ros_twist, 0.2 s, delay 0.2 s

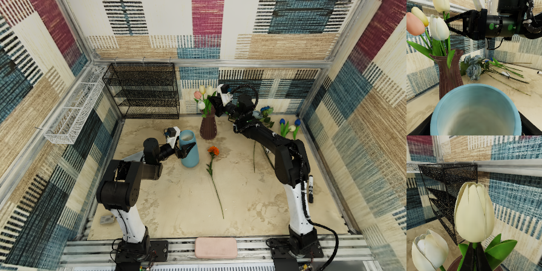R 587 17 286, 65 76 2, 76 -65 1, 4. L 423 126 189, 57 -82 0, -82 -57 1, 77. Camera -115 65 884, 62 -1 -78, -2 -100 0

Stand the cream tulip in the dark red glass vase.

right_twist: {linear: {x: 0.008, y: 0.011, z: 0.000}, angular: {x: -0.09, y: 0.08, z: 0.01}}
right_gripper: {position: 0.000}
left_twist: {linear: {x: 0.000, y: 0.000, z: 0.000}, angular: {x: 0.00, y: 0.00, z: 0.00}}
left_gripper: {position: 0.035}
